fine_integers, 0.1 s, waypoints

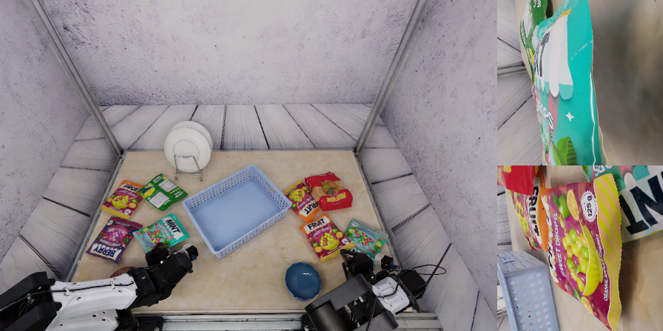R 185 -362 73, 81 28 -51, -49 -14 -86, 46. L 229 244 69, 84 30 -46, -44 -13 -89, 16. Camera -134 -54 893, 66 0 -75, -1 -100 -1
18487,-36172,7305,-17693,12923,-7152,4612,22901,24380,6946,-17263,12454,-7392,1649

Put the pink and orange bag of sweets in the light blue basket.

18466,-36123,7267,-17783,12820,-7233,4622,23975,23901,16510,-16981,12109,-7429,8
